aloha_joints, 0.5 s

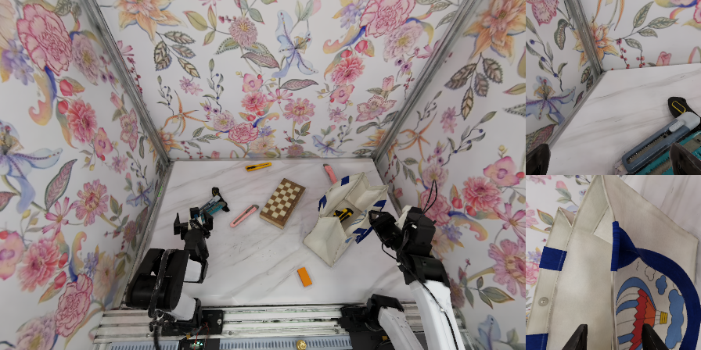R joints -12 42 41 -31 -11 49, 271 -322 219, 86 3 -51, -40 -57 -71, 45. L joints -5 91 10 74 -26 12, 351 348 121, 93 35 -10, 32 -92 -24, 96. Camera -89 79 899, 63 -2 -77, -2 -100 1
[-0.090, 1.581, 0.175, 1.285, -0.461, 0.201, 1.00, -0.213, 0.725, 0.707, -0.538, -0.197, 0.860, 0.47]

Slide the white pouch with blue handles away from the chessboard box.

[-0.090, 1.581, 0.175, 1.285, -0.461, 0.201, 1.00, -0.207, 0.724, 0.705, -0.515, -0.190, 0.871, 0.47]
